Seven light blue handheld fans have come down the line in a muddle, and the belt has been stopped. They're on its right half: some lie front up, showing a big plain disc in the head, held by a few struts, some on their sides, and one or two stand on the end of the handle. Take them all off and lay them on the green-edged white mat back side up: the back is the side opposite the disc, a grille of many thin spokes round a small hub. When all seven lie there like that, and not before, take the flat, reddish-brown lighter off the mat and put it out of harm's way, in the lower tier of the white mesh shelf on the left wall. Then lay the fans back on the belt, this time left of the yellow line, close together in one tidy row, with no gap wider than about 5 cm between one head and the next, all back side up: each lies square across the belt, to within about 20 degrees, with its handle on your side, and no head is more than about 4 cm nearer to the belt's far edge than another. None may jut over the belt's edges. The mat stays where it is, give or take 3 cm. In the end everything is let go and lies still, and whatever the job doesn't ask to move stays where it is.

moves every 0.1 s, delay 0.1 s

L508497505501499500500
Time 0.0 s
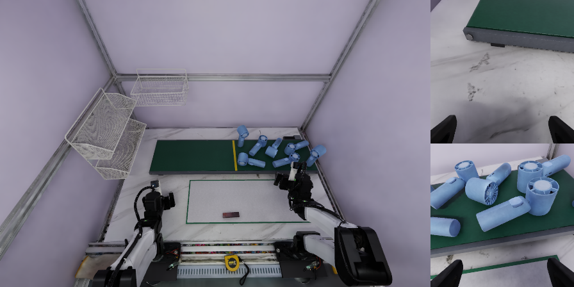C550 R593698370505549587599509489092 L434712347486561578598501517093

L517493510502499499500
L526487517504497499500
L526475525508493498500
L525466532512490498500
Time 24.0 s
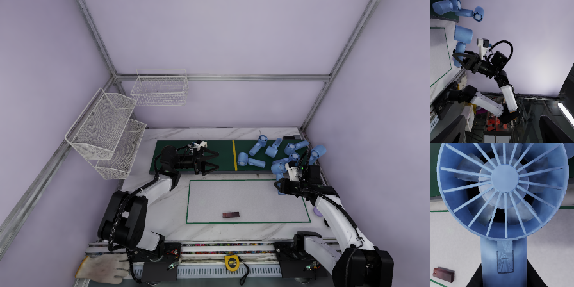C550 R579694352466580550593536507034 L505648356600496502496400508073

R544519484489501474490
R544521486489502474490
R534515489492501480490
R524521492494500486490
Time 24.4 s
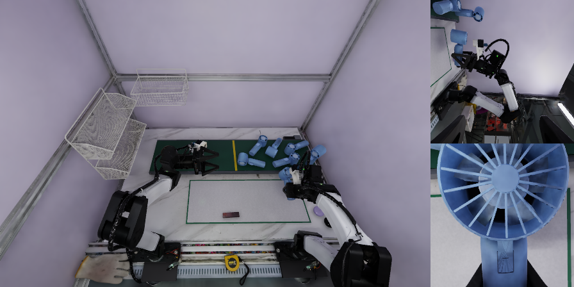C550 R591700348488590542599512502034 L505648356600496502496400508073

R517526493496500491490
R513530495496500494490
R510524499498501495490
R508516505501501497490
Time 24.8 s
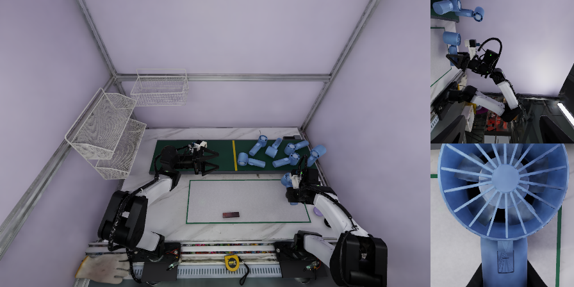C550 R596709345497594535600502502034 L505648356600496502496400508073

R506511506503500498490
R503509505
R503509504
R503506503
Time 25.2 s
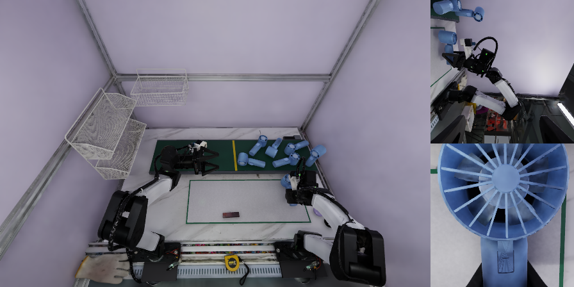C550 R597713346499593536600500502034 L505648356600496502496400508073

R502506502
R502507501
R502506501
R502506500
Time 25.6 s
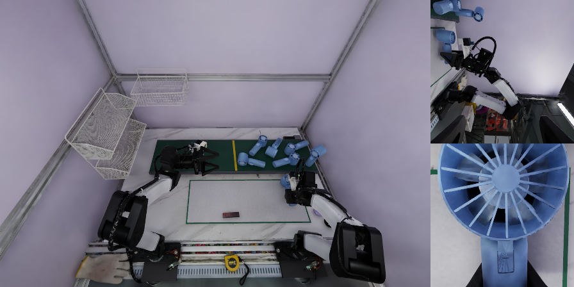C550 R597715346499593537600500502034 L505648356600496502496400508073

R502504500
R502503500
R502502499
R502502499
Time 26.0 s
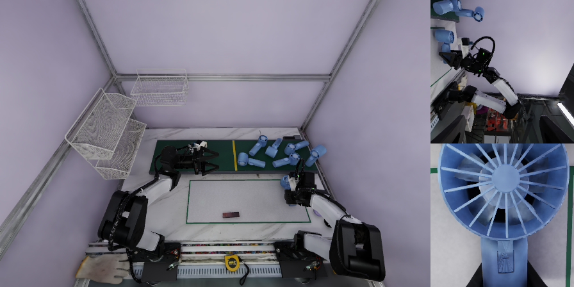C550 R597716347499593537600500502034 L505648356600496502496400508073

R502502499
R502502498
R501501498
hold
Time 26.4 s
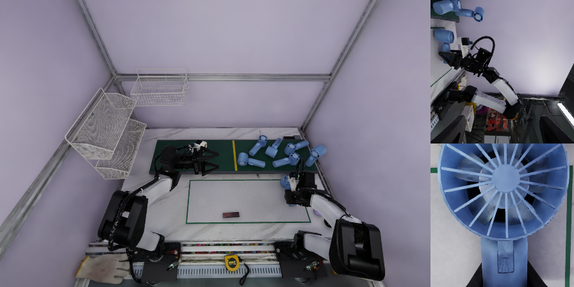C550 R597717347500593537600500502034 L505648356600496502496400508073

hold
hold
R499500499500500500531
R499499499500500500531
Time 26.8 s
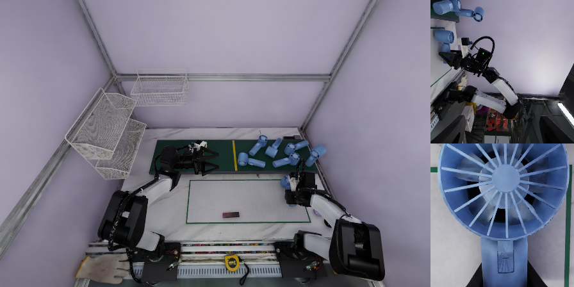C550 R598717347500593537600499502038 L505648356600496502496400508073

R499498498500500500521
R499497497
R499487494
R499477492
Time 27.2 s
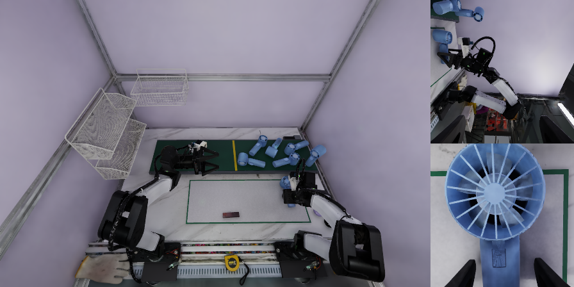C550 R598716347500592539600499502063 L505648356600496502496400508073

R499458490
R500444489497501501500
R506440495496507501500
R511443498495512501500
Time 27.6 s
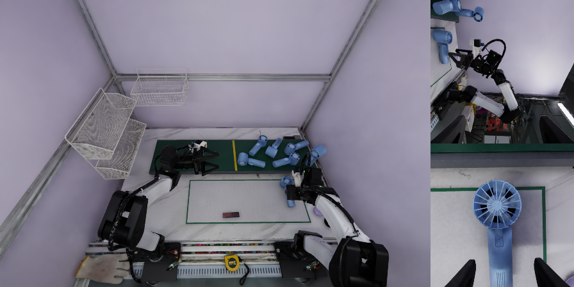C550 R598701348501590543600498501063 L505648356600496502496400508073

R517458507494519501500
R522469514494524501500
R524480519495527501511
R526482523497528500511
